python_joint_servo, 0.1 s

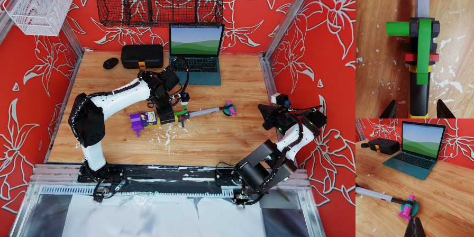R joints -53 67 46 -49 -72 -71, 250 -373 201, 82 50 -29, 52 -86 0, 0. L joints -43 107 88 -60 7 31, 269 15 107, 5 -23 -97, -97 -26 1, 48. Camera -154 -33 869, 46 0 -89, 2 -100 1
right.servo_j([-0.922, 1.174, 0.794, -0.859, -1.249, -1.236])
right.gripper.move(0.000)
left.servo_j([-0.752, 1.866, 1.542, -1.047, 0.129, 0.537])
left.gripper.move(0.048)

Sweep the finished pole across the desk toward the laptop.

left.servo_j([-0.764, 1.867, 1.519, -1.003, 0.134, 0.534])
left.gripper.move(0.049)
